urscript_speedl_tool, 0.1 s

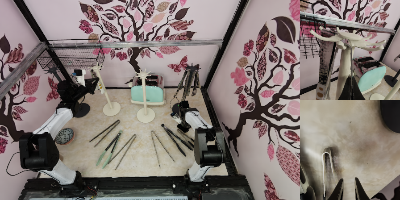R 227 828 437, 19 97 17, 69 -26 68, 19. L -324 542 610, 55 0 83, 82 -17 -55, 3. Camera 883, -1 77 64, 100 2 0

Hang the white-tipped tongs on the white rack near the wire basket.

speedl(in_tool([0.000, 0.000, 0.000, 0.00, 0.00, 0.00]), a=5) # right
rq_move(199) # right
speedl(in_tool([0.000, 0.000, 0.000, 0.00, 0.00, 0.00]), a=5) # left
rq_move(255) # left
